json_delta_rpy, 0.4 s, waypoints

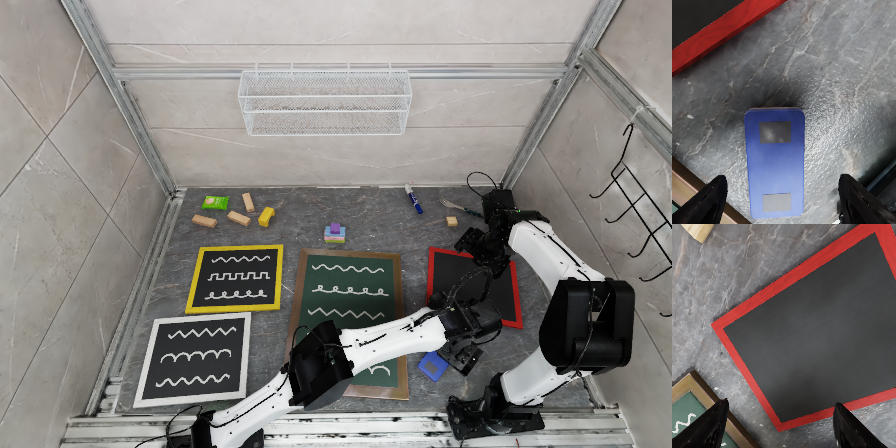R 342 -347 120, 26 -4 -97, -74 -65 -17, 77. L 141 -228 67, 12 -25 -96, -76 -64 7, 78. Camera -111 69 898, 62 -7 -78, -11 -99 1

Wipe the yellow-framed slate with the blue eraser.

{"right": {"position": {"x": 0.0, "y": -0.3, "z": 1.1}, "rotation": {"roll": -0.1, "pitch": -0.2, "yaw": 0.0}, "grip": 0.85}, "left": {"position": {"x": -3.7, "y": 9.6, "z": -42.8}, "rotation": {"roll": 5.0, "pitch": 0.0, "yaw": 0.0}}}
